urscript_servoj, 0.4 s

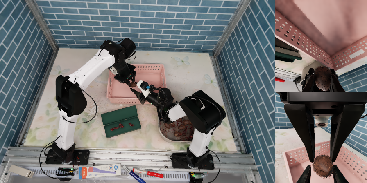R joints 34 106 31 73 -21 -13, 335 -6 151, 57 82 -2, 80 -56 21, 36. L joints -34 123 122 -79 17 -90, 345 12 172, -3 -34 -94, 81 -55 18, 28. Camera -143 -18 877, 53 -1 -85, 3 -100 2
servoj([0.5912, 1.8414, 0.5371, 1.2801, -0.3687, -0.2188]) # right
rq_move(156) # right
servoj([-0.5925, 2.1394, 2.1274, -1.3826, 0.3036, -1.5623]) # left
rq_move(177) # left

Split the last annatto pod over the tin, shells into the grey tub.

servoj([0.5914, 1.8377, 0.5376, 1.2750, -0.3677, -0.2188]) # right
rq_move(195) # right
servoj([-0.5815, 2.1312, 2.1483, -1.4273, 0.3007, -1.5409]) # left
rq_move(195) # left
